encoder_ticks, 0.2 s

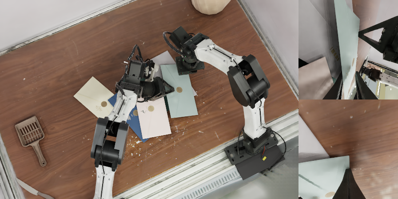R joints 13 116 82 -52 3 28, 370 -225 15, 0 -1 -100, -26 -97 1, 0. L joints -39 132 93 -22 49 -36, 323 -116 34, -23 -78 -58, -15 -56 81, 29. Camera -50 149 1398, 26 -13 -96, -43 -90 0
2193,3370,2983,1459,2085,2362,0,1602,3553,3102,1801,2600,1633,29

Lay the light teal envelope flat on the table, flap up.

2191,3375,2976,1469,2089,2359,0,1598,3549,3117,1795,2599,1626,8
